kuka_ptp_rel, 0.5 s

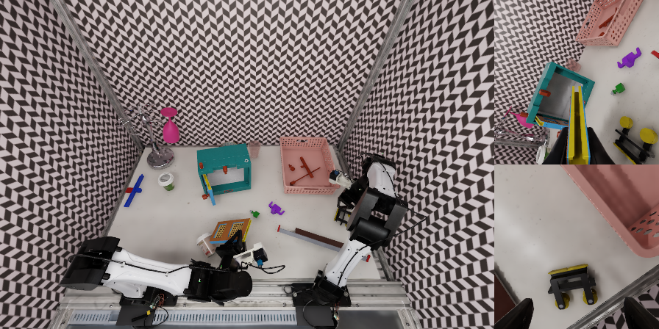R joints -30 110 91 -71 -12 -77, 329 -453 102, 10 18 -98, 73 -68 -5, 85. L joints -94 85 46 -2 -73 20, 142 -23 192, 94 -28 -20, -31 -45 -84, 14. Camera -119 -55 878, 64 1 -77, 0 -100 -1

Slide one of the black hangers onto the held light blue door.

R: PTP_REL {A1 -0.20, A2 -0.77, A3 -4.79, A4 4.30, A5 3.83, A6 -5.73}
R: GRIP(93.5)
L: GRIP(0.0)
